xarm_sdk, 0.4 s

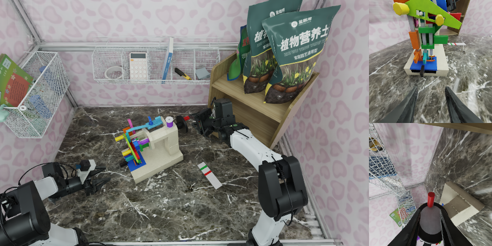R 460 -90 205, 61 64 -47, -41 -25 -88, 37. L 272 269 94, 52 -80 -30, -84 -54 -1, 49. Camera -122 -55 879, 64 0 -77, -1 -100 -1
right.set_servo_cartesian([459.9, -90.1, 205.3, -118.1, 6.6, -47.1])
right.set_gripper_position(333)
left.set_servo_cartesian([272.1, 269.3, 93.6, -179.0, -72.4, -58.3])
left.set_gripper_position(442)

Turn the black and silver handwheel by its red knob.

right.set_servo_cartesian([463.4, -89.2, 202.0, -119.0, 7.5, -47.1])
right.set_gripper_position(325)
left.set_servo_cartesian([272.5, 269.8, 93.7, -180.3, -72.1, -56.7])
left.set_gripper_position(448)
